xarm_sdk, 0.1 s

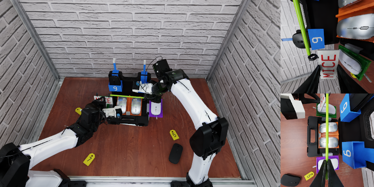R 376 -82 247, 23 49 -84, 97 -9 22, 5. L 376 144 204, 95 -9 -29, -29 4 -96, 43. Camera -119 -43 881, 63 -1 -77, 0 -100 2
right.set_servo_cartesian([375.9, -82.0, 246.7, 165.5, -29.7, 92.1])
right.set_gripper_position(50)
left.set_servo_cartesian([376.3, 144.2, 203.9, -107.1, 0.7, -95.5])
left.set_gripper_position(397)

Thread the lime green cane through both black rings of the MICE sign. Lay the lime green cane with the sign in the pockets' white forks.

right.set_servo_cartesian([375.9, -81.9, 246.7, 165.5, -29.7, 92.1])
right.set_gripper_position(0)
left.set_servo_cartesian([376.0, 141.0, 208.9, -106.5, 0.2, -95.6])
left.set_gripper_position(342)
